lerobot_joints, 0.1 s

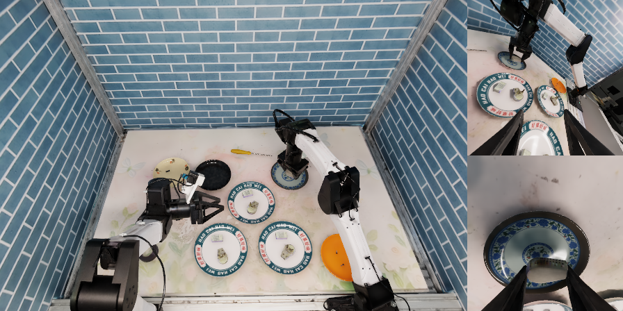R joints 14 152 148 -89 4 70, 478 -200 40, -4 -8 -100, -83 -55 8, 53. L joints -8 93 40 24 73 -9, 307 96 162, 10 -98 -15, -78 -17 60, 58. Camera -78 74 899, 61 -5 -79, -10 -99 -1
{"right_j1.pos": 14.3, "right_j2.pos": 152.5, "right_j3.pos": 148.2, "right_j4.pos": -88.7, "right_j5.pos": 4.5, "right_j6.pos": 70.0, "right_grip.pos": 57, "left_j1.pos": -8.1, "left_j2.pos": 92.7, "left_j3.pos": 39.9, "left_j4.pos": 24.0, "left_j5.pos": 73.4, "left_j6.pos": -9.2, "left_grip.pos": 62}

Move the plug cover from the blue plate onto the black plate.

{"right_j1.pos": 22.5, "right_j2.pos": 143.3, "right_j3.pos": 140.7, "right_j4.pos": -86.5, "right_j5.pos": 18.8, "right_j6.pos": 52.7, "right_grip.pos": 50, "left_j1.pos": -14.3, "left_j2.pos": 105.5, "left_j3.pos": 36.4, "left_j4.pos": 66.3, "left_j5.pos": 74.3, "left_j6.pos": -45.1, "left_grip.pos": 62}
